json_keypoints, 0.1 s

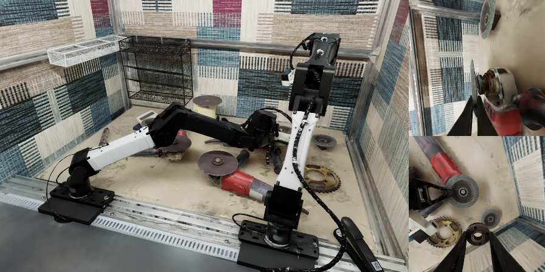R 478 -345 218, 31 15 -94, 89 -41 23, 38. L 451 -261 97, 91 -34 -25, -26 3 -97, 8. Camera -531 -268 600, 84 26 -48, 29 -96 -1
{"right": {"points": [441.1, -363.4, 331.0, 452.6, -333.5, 211.8, 503.7, -356.9, 224.9]}, "left": {"points": [342.5, -220.0, 127.1, 447.6, -260.5, 83.4, 454.7, -261.3, 110.2]}}

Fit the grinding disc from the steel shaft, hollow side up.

{"right": {"points": [447.7, -355.2, 321.7, 473.5, -332.4, 206.3, 491.4, -340.3, 210.5]}, "left": {"points": [340.9, -218.3, 139.4, 442.1, -258.9, 81.6, 457.1, -260.1, 138.0]}}
